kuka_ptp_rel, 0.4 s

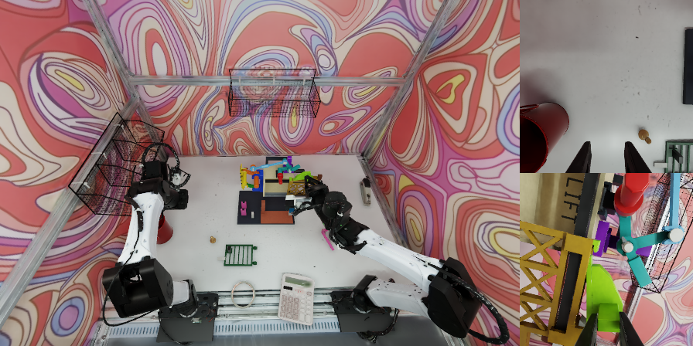R joints 37 68 38 25 22 -101, 351 -126 273, 97 24 -10, 4 24 97, 17. L joints 12 79 74 -62 7 11, 309 348 201, 40 -5 -91, -1 -100 5, 27. Camera -123 65 890, 64 -2 -77, -2 -100 1

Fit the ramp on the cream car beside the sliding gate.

R: PTP_REL {A1 0.33, A2 0.51, A3 -0.36, A4 1.20, A5 0.73, A6 0.36}
R: GRIP(14.7)
L: GRIP(27.6)
